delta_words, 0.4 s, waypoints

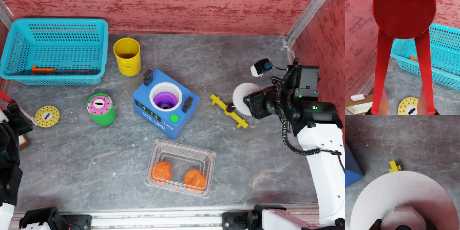R 274 645 337, -23 80 56, 92 0 38, 36. L -394 600 268, -41 37 84, 90 -2 44, 40. Camera 851, 5 92 39, 100 -6 0

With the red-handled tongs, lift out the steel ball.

R right 0 close 10 L left 56 down 28 near 15 tipaway 1 ccw 8 tipleft 2 close 4
